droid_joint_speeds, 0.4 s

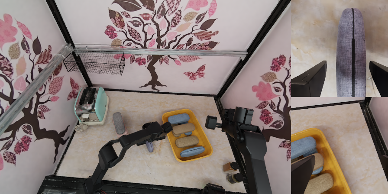R joints -9 67 75 -54 1 1, 314 -357 279, 69 -12 -71, -17 -98 0, 85. L joints -52 122 97 -66 -21 -72, 293 26 54, 27 25 -93, 35 -92 -14, 54. Camera -43 18 885, 64 4 -77, 6 -100 0

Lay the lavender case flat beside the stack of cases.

[0.00, 0.00, 0.00, 0.00, 0.00, 0.00, 0.01, 0.00, 0.00, -0.02, 0.02, 0.00, 0.00, 0.77]
